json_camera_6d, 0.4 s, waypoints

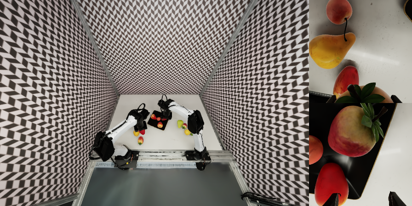R 116 164 879, 3 66 75, 99 10 -13, 51. L -117 237 782, 1 60 80, 96 -23 16, 56. Camera 882, -1 -63 -78
{"right": {"position": [0.116, 0.164, 0.879], "rotation": [0.156, -0.745, 0.649, 0.987, 0.096, -0.127], "gripper": 0.051}, "left": {"position": [-0.117, 0.237, 0.782], "rotation": [-0.280, -0.767, 0.577, 0.960, -0.232, 0.158], "gripper": 0.056}}

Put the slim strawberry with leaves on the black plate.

{"right": {"position": [0.276, 0.182, 0.837], "rotation": [0.611, -0.613, 0.501, 0.792, 0.471, -0.389], "gripper": 0.050}, "left": {"position": [0.009, 0.140, 0.833], "rotation": [0.072, -0.884, 0.462, 0.997, 0.050, -0.059], "gripper": 0.054}}
